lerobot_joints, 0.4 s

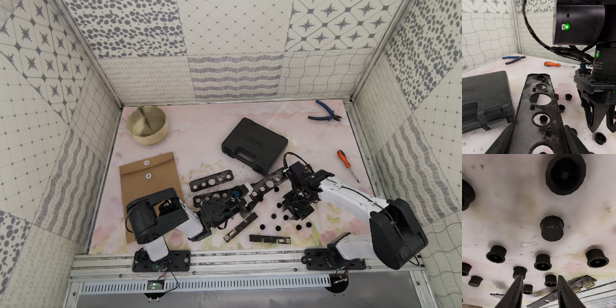R joints 32 77 41 -51 -15 85, 152 -158 43, -11 25 -96, -81 -58 -6, 35. L joints -61 99 18 76 -5 4, 206 -32 125, 56 -82 -8, -83 -56 -4, 49. Camera -139 38 977, 51 2 -86, -1 -100 -2
{"right_j1.pos": 31.6, "right_j2.pos": 77.2, "right_j3.pos": 41.4, "right_j4.pos": -51.3, "right_j5.pos": -15.3, "right_j6.pos": 85.2, "right_grip.pos": 38, "left_j1.pos": -61.1, "left_j2.pos": 98.6, "left_j3.pos": 17.5, "left_j4.pos": 76.5, "left_j5.pos": -5.4, "left_j6.pos": 3.6, "left_grip.pos": 53}

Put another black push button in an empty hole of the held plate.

{"right_j1.pos": 31.7, "right_j2.pos": 76.7, "right_j3.pos": 40.1, "right_j4.pos": -50.0, "right_j5.pos": -16.6, "right_j6.pos": 86.3, "right_grip.pos": 39, "left_j1.pos": -61.1, "left_j2.pos": 98.6, "left_j3.pos": 17.5, "left_j4.pos": 76.5, "left_j5.pos": -5.4, "left_j6.pos": 3.6, "left_grip.pos": 27}
